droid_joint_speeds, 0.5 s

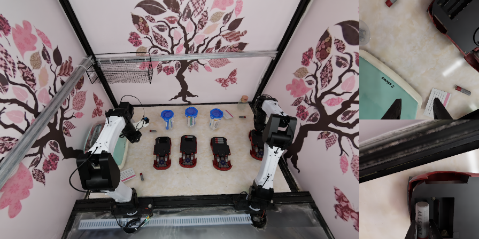R joints -16 129 109 -70 16 89, 409 -473 76, -7 -26 -96, -96 28 -1, 14. L joints 1 90 80 -71 1 46, 310 304 181, 18 0 -98, -70 -70 -13, 39. Camera -150 49 860, 65 0 -76, -3 -100 -3

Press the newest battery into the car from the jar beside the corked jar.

[0.00, -0.01, -0.01, 0.00, 0.00, 0.00, 0.76, 0.00, 0.00, 0.00, 0.00, 0.00, 0.00, 0.58]
